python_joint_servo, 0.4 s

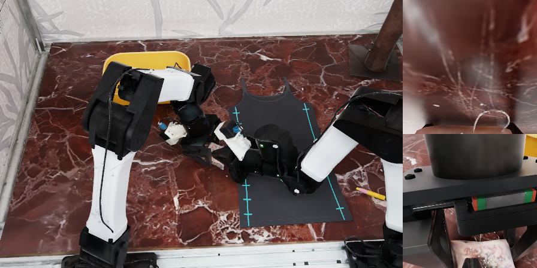R joints 52 113 35 53 -4 -2, 268 58 34, 50 76 -42, 83 -55 0, 1. L joints -29 115 74 -47 22 -96, 290 72 14, -15 -35 -92, 92 -40 0, 60. Camera -315 130 883, 61 -3 -79, -5 -100 0
right.servo_j([0.911, 1.973, 0.608, 0.925, -0.074, -0.034])
right.gripper.move(0.001)
left.servo_j([-0.499, 2.002, 1.295, -0.814, 0.389, -1.683])
left.gripper.move(0.060)

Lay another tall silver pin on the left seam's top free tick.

right.servo_j([0.908, 1.896, 0.604, 0.850, -0.085, -0.036])
right.gripper.move(0.000)
left.gripper.move(0.042)
